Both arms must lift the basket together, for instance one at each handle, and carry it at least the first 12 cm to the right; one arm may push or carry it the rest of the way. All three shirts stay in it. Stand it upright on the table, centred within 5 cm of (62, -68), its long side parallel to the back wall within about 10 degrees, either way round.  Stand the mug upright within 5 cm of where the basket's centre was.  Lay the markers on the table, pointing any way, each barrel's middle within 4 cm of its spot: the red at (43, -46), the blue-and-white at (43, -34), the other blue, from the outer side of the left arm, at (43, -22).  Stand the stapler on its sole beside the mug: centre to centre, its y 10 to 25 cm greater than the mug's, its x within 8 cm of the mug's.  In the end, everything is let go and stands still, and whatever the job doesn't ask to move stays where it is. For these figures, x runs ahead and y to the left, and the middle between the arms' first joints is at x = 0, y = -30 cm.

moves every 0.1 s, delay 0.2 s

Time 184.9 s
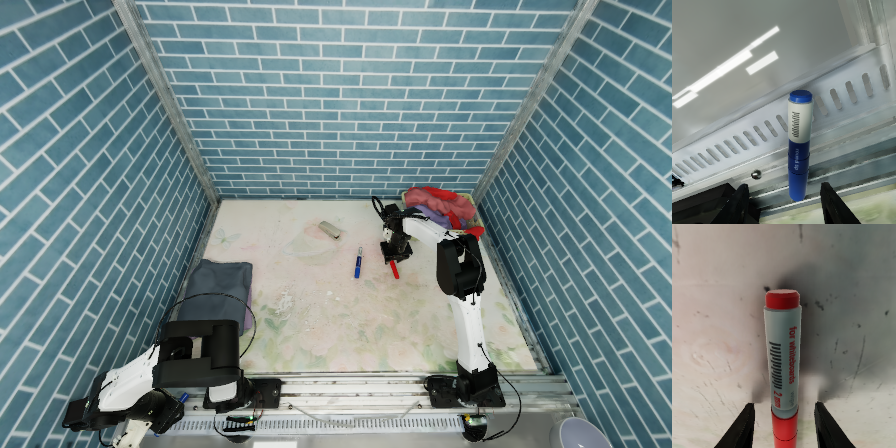C551 R553723389501600499598499517042 L396721271506600501411504546052

R515450478497509502500 L489510497500499505500
R532452456495519504500 L490507497500499504500
R546457440493527506500 L492506498500499503500
R560468431493534507500 L494504499
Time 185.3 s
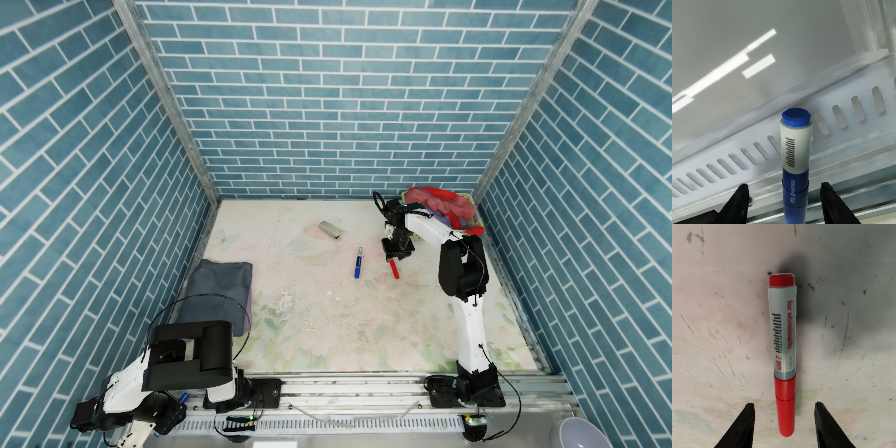C551 R557712383499600496600501509042 L395724271503600500411503546052

R561476435495537509500 L495502499
R553483445499535509500 L495500499
R544487454502531509500 L496500499
R530491469504523507500 L496500499
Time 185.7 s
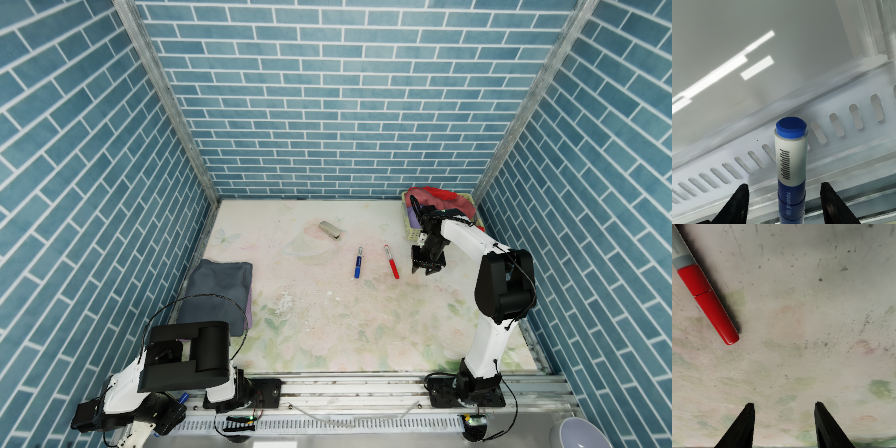C551 R576705363491599490597506476042 L395725271503600500411502546052

R520494478505517506500 L496500499
R509497489504510504500 L497500499
R503499494503506503500 L497500499
R500499498502503502500 L498500500500500501460
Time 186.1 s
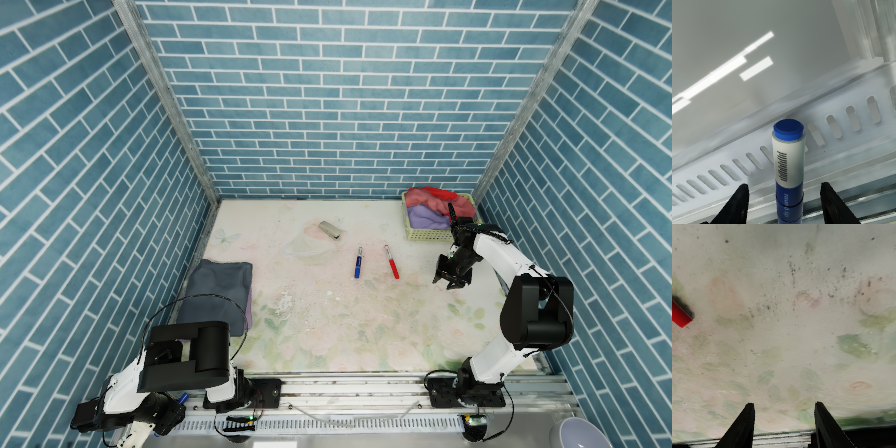C551 R584702354484599496589512457042 L394725271502600500411502546052

R501500498 L499500500500500501460
R501500497 L499499501500500501466
R501500497 L500499501501500500483
R501500497 L500499501501500500484
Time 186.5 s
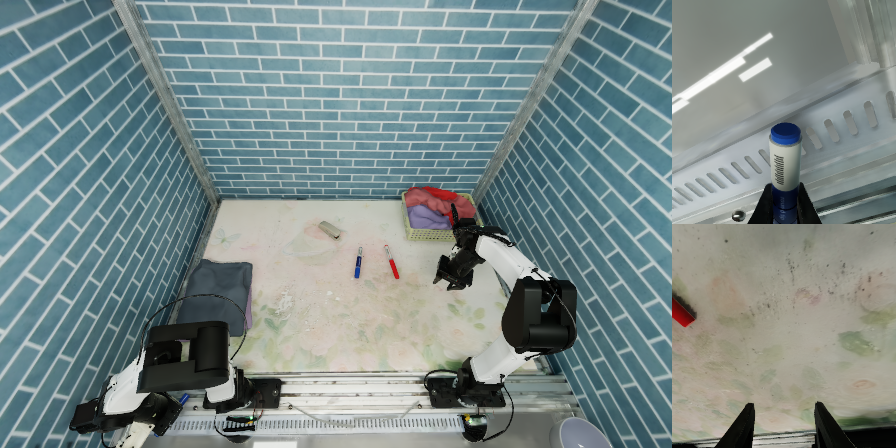C551 R584702355483598496589514456042 L394725270501600500411501545017

R501499498 L500499501500500500484
hold
hold
hold
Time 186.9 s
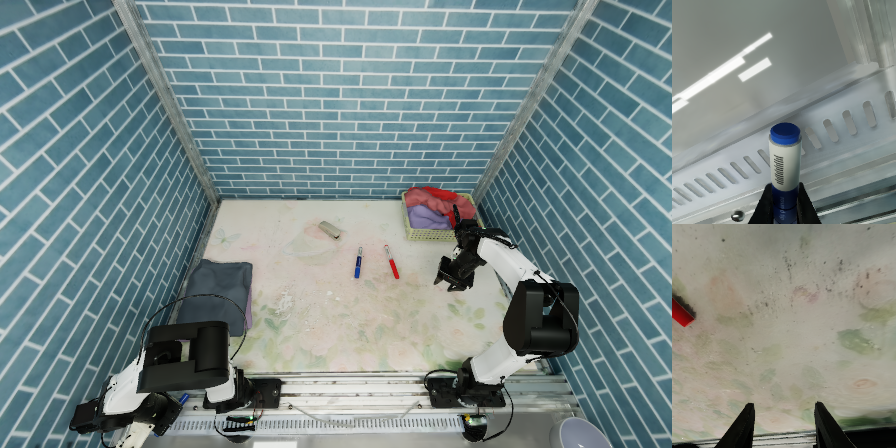C551 R584702354483598498588515455042 L394725270501600500411501545017

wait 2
R507497493501504499500 L500489500
R513494487502508499500 L500478500
R527489473505516499500 L498457505501501501490
R538486464507523499500 L494440510501503503490
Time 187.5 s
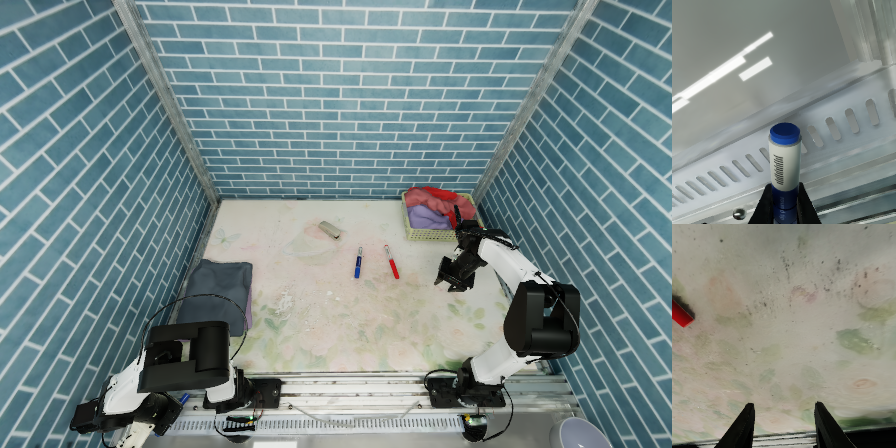C551 R586702352483598499587515452042 L394724271502600501411502545017

R547488453510528498500 L497434529503507503490
R551491449512530497500 L503437546504510502490
R552494448513529494500 L516444560506513498490
R554494450515526490500 L524449563507513496490
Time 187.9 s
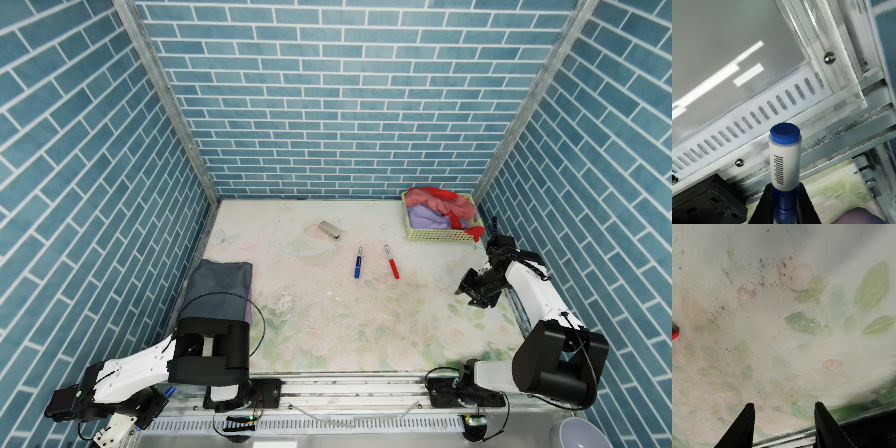C551 R601697337487598515568520430042 L389704277493600500416494553017

R553493451513522483500 L533455564506514492490
R554492451511519478500 L539460563504516490490
R552490449506516473500 L546471563500518487490
R552489446502516470500 L550481561496520484490
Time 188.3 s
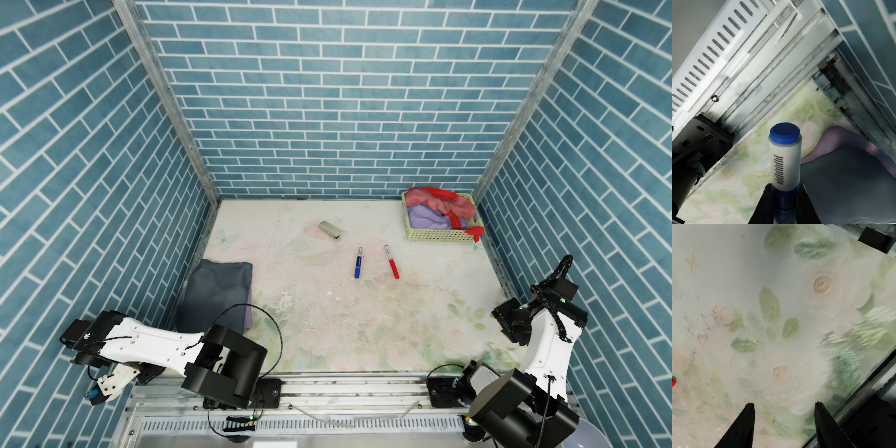C551 R618695319509594532541525412042 L396688299496600508431492572017

R546491441495515470500 L555494558490521483490
R542493437491516470500 L556502555487522484490
R533498433486516473500 L558509551485523487490
R527501431483517475500 L559514549484523489490
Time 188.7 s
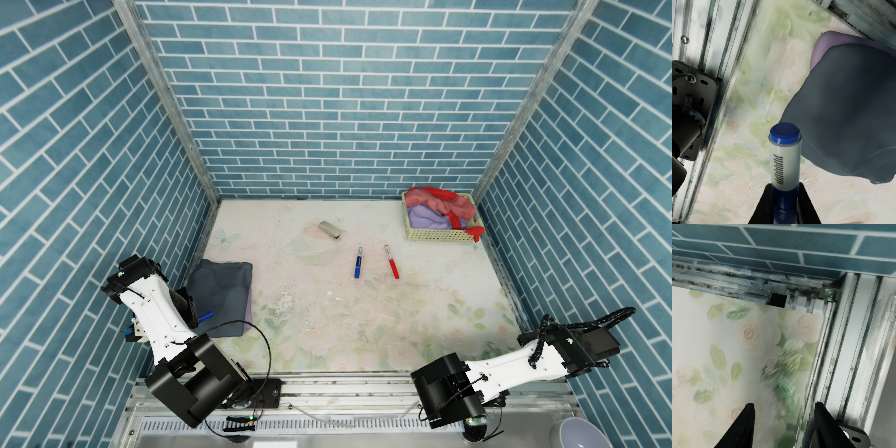C551 R632694295547586521516515402042 L415686323514599496462509592017

R519504439483514480500 L561517546485524492490
R515506447484512483500 L562518545486524494490
R513503461486507487500 L562518544490525496490
R512500471489503489500 L561518545493525498490
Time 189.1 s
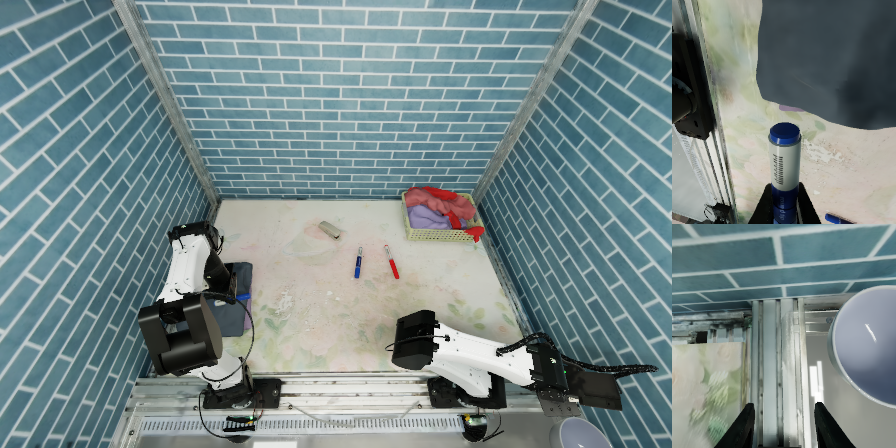C551 R634699275561579496493501400042 L435692340517595475495526597017

R512493483491499491500 L561518545498525498490
R512490491494497493500 L560519547501526498490
R511489496495496494500 L559519549505526498490
R510491497496497495500 L559519551508528498490
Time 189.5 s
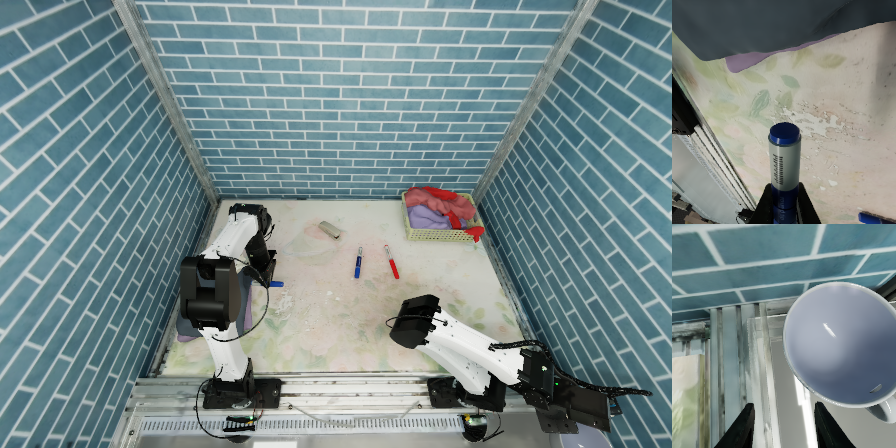C551 R635700270564576489489495401042 L455698356510595470524527593017

R510491497496497495500 L558520552511529499490
R509491497497498495500 L557521552513529500490
R508493498497498496500 L555522553515529501490
R505495499 L553523553517529502490
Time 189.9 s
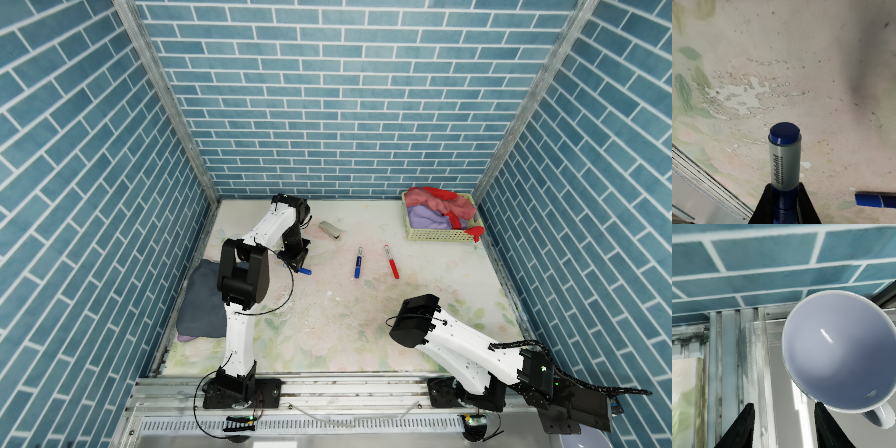C551 R636699270566574489490494401042 L476704373506598479551515584017

R503497499 L544527545516525503490
L535531538515521503490
L519533525510514503490
L509534519508509503490
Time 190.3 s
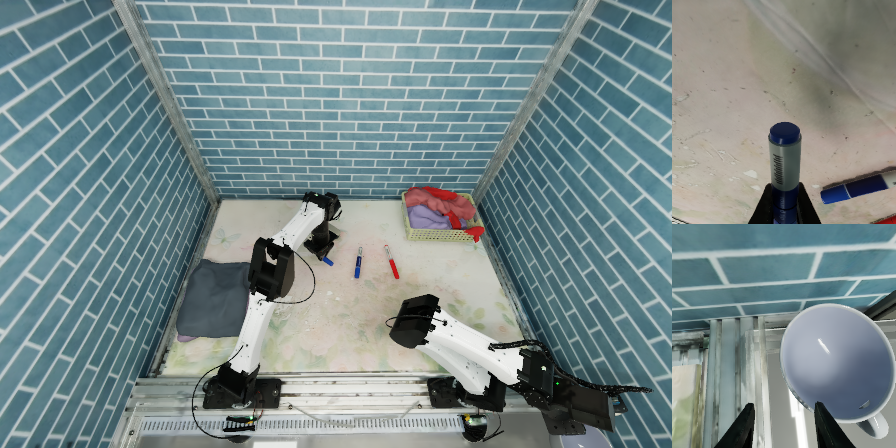C551 R638698270568572488492492401042 L491712386502600493570504571017

L503529514506505502490
L500527508503504502490
L501522506502503502490
L501519506502502502490
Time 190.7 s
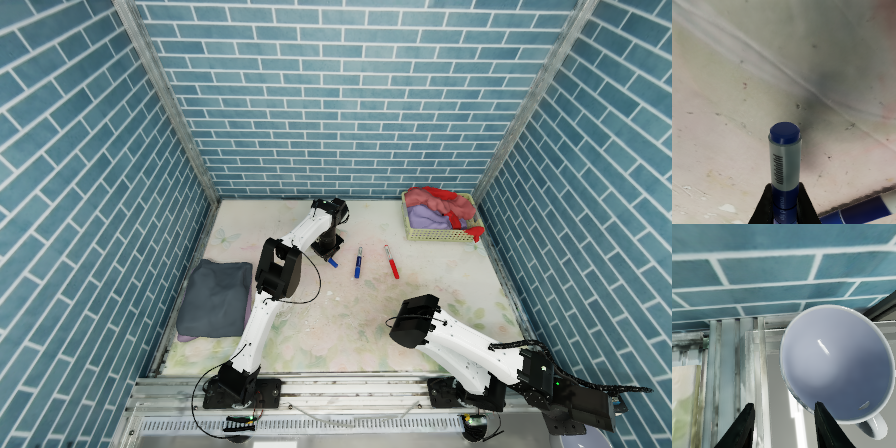C551 R638698270568573489492492401042 L492719388501600497573501568017

L500519503501502502490
L499518501500502502490
L499516501500502502490
L499513502500502502490
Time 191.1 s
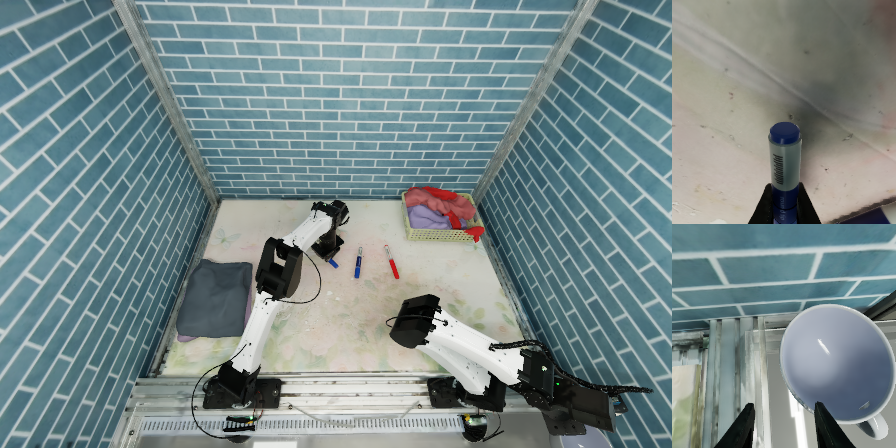C551 R638698270568573489492492401042 L492721389502600498573500568017

L499512501500502502490
L498512500500502503490
L498512500500502503490
L498511500500502503490
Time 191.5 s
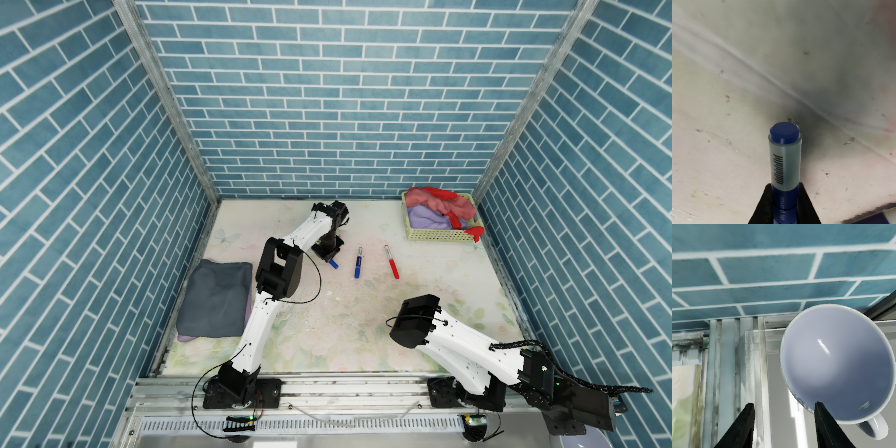C551 R638698270568573489492492401042 L493722389502600499574500568017

L499509500
L500506500
L500503499
hold
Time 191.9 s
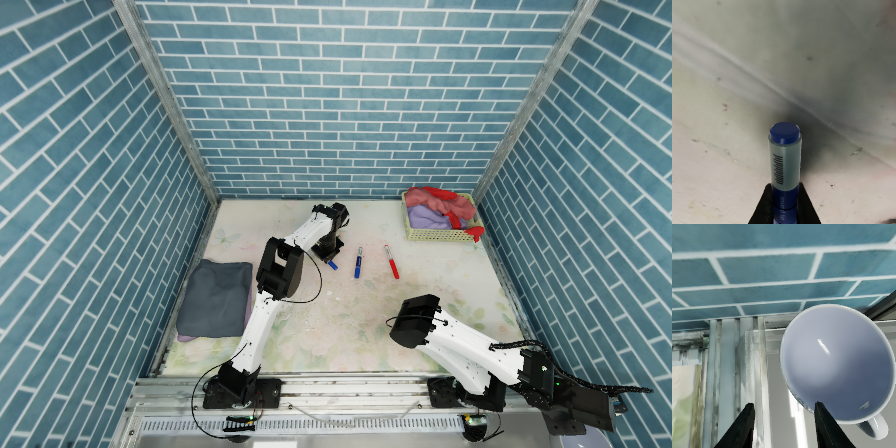C551 R638698270568573489492492401042 L492724390500600498574501567017

hold
L501498501
L501497501
L501497501
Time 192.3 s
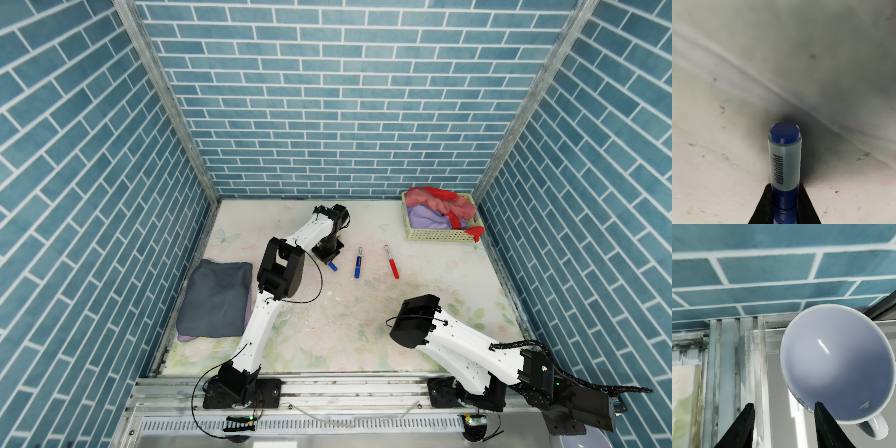C551 R637698270568573489492492401042 L492725389499600498575502566017

L501497501
L501497501
L501497501
L501497501
L501498501
L500498501
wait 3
R507506499500498500500 L500499500500499500527
R514512499500496500500 L500498500500499500527
R524520498500492500500 L500497500500499500522
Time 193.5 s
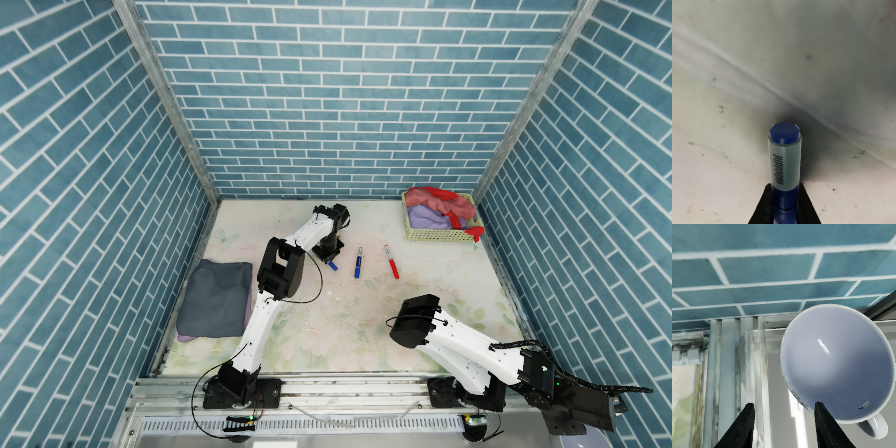C551 R637698270567573489492493401042 L492725389499600499575501566020

R532526498500490498500 L500496500
R530526498499492497500 L500486499
R528520498498494495500 L499476499
R523509498497496493500 L491458493500506500500
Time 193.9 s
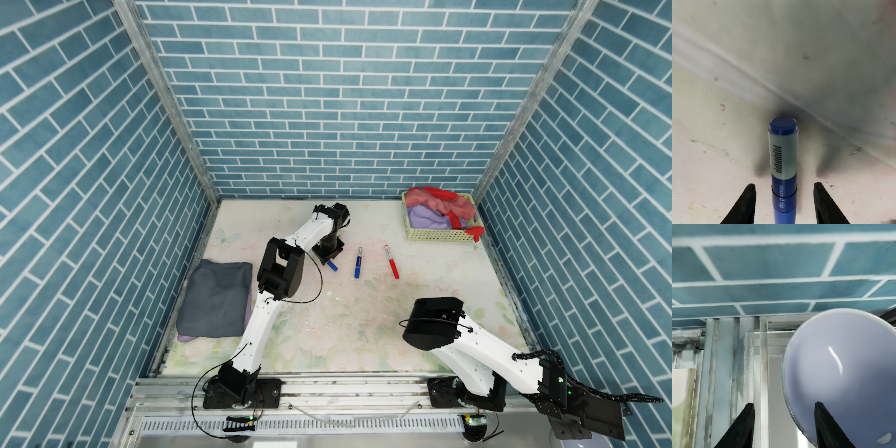C551 R645707269563577496499496400042 L492722390499600499575501566042

R519506497497498493500 L483446487500513501500
R513506499498499494500 L465441476503524503500
R509508500498500496500 L453433471509533503500
R505508500 L440435464513539503500
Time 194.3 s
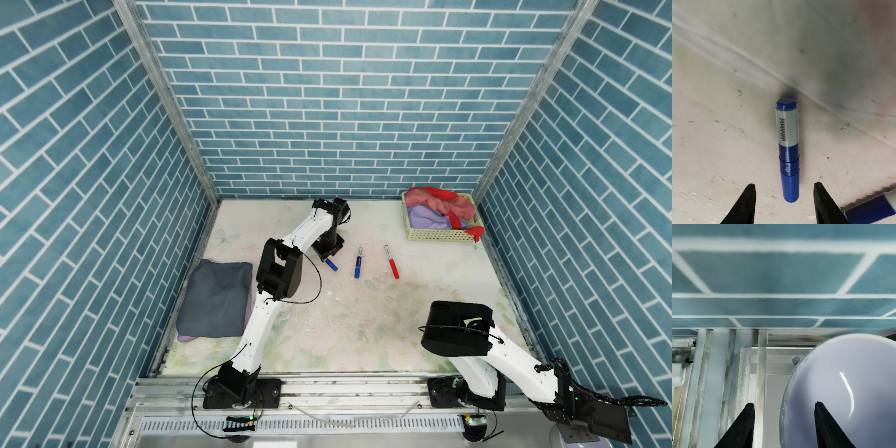C551 R650709268567575497502494400042 L491713387498600498581503558042

R503508499 L439441468518542502500
R500507498 L443453466521544501500
R499507499 L448462462521545500500
R498507499 L457471464521542500500
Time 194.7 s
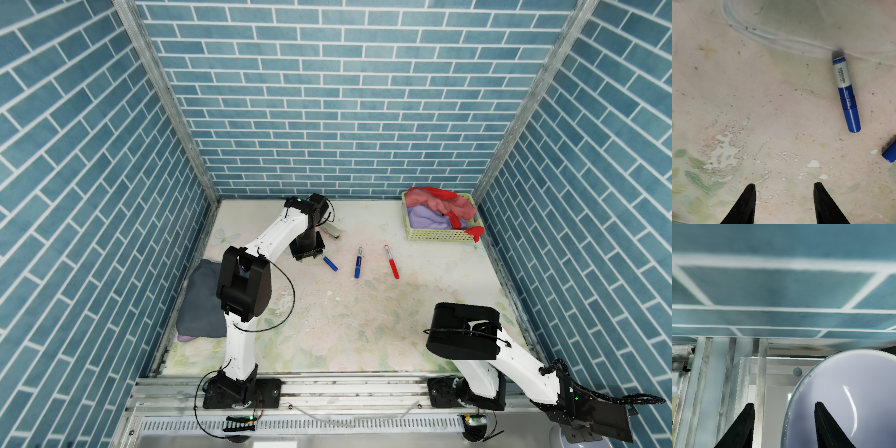C551 R652709269568573497504493400042 L471694371498600508597500526042

R497508499 L465477469521538499500
R497506499 L478486481517531499500
R499503498 L486493488514524500500
L496498500510516499500
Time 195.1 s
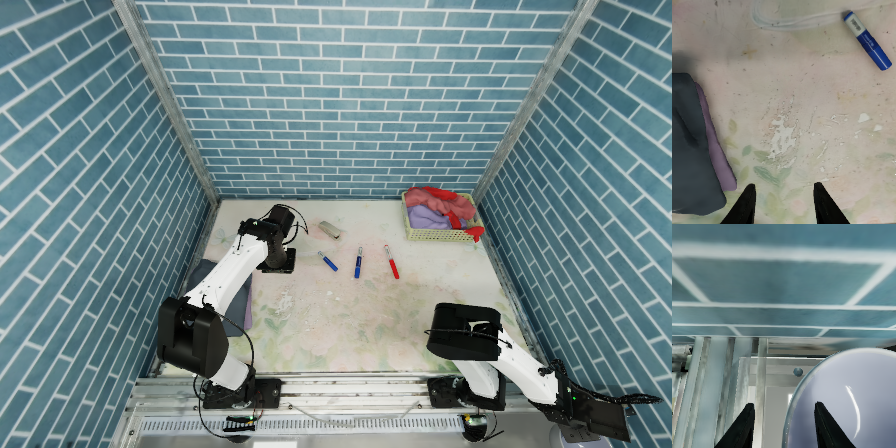C551 R651711269568574496502493400042 L455685355503597525599500488042

L501500504507510498500
R500500500500500500460 L503499507506506498500
R499501500500500500460 L503499507505504497500
R499501501501500500479 L502499506505502497500
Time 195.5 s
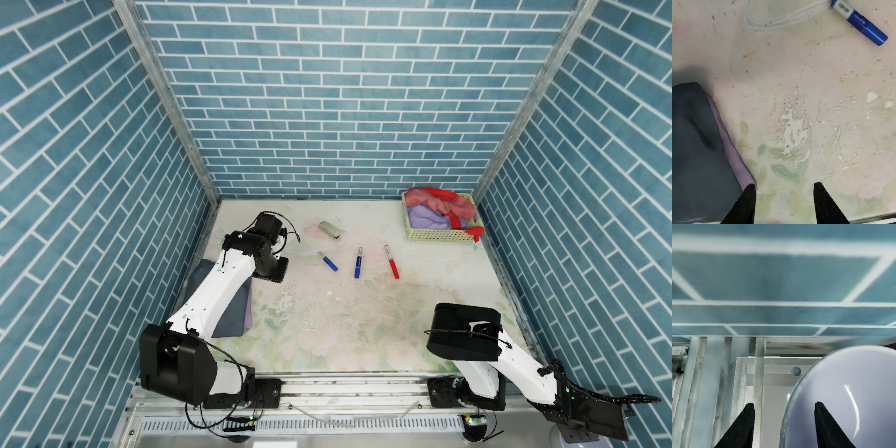C551 R652710268569573495501492400016 L454685354504596527598502478042

R498502502501499501489 L502499506505501497500
R498502502501499501489 L502499505504501497500
R498502503501499501489 L502497504503500498500
R498502503 L501498503
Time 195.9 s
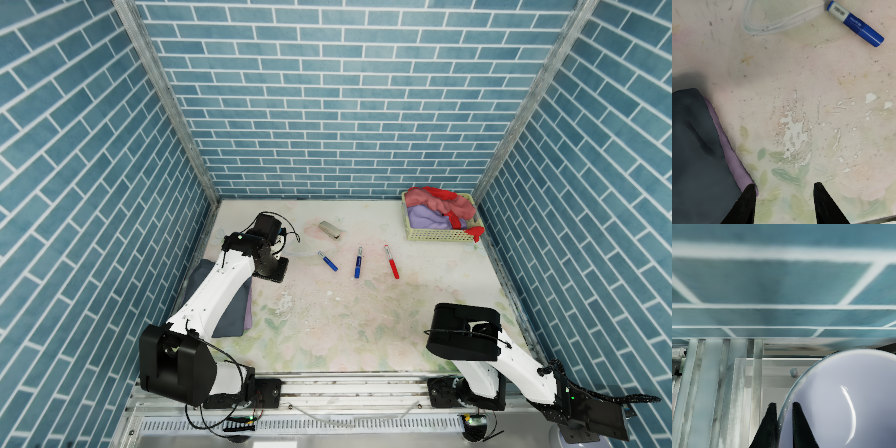C551 R652710268569572495501492400012 L455685355506595530597501477042

R498502502
R498503502
R498502502
R499502503
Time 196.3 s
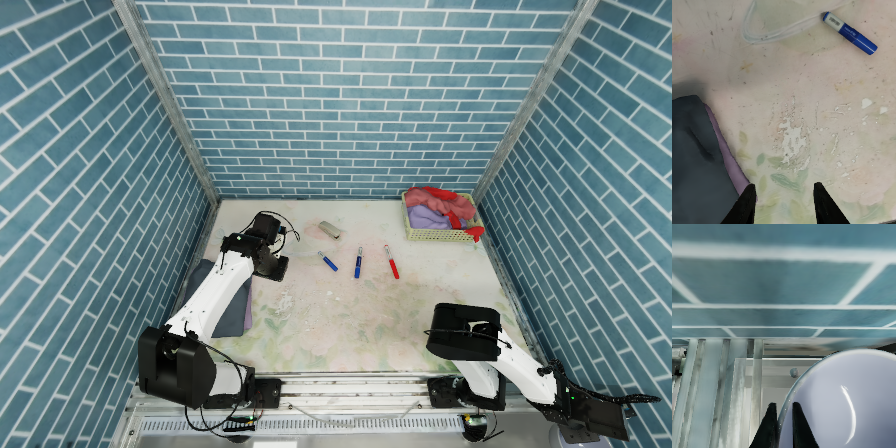C551 R652710268569572495501492400012 L455685356507595531597500477042

R498502502
R499502502
R499502502
R499502502
R499501502
R499501502
